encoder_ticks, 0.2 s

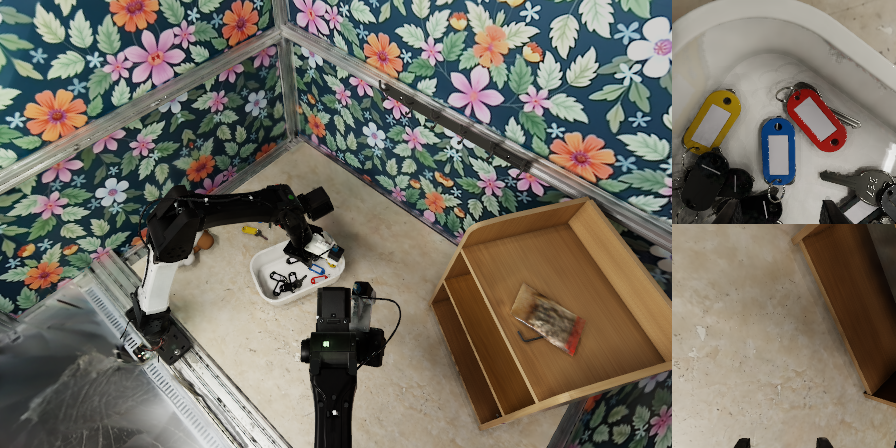R joints 42 83 76 -63 30 6, 292 -155 214, 55 -17 -82, 38 -82 43, 33. L joints -19 118 92 -55 12 57, 398 137 68, 8 -24 -97, -97 -24 -2, 36. Camera 60 -259 1010, 41 37 -83, 67 -74 0
2528,2987,2917,1335,2387,2111,33,1836,3395,3100,1425,2186,2695,36

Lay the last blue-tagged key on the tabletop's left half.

2528,2987,2917,1335,2387,2111,34,1832,3432,3089,1465,2181,2681,36
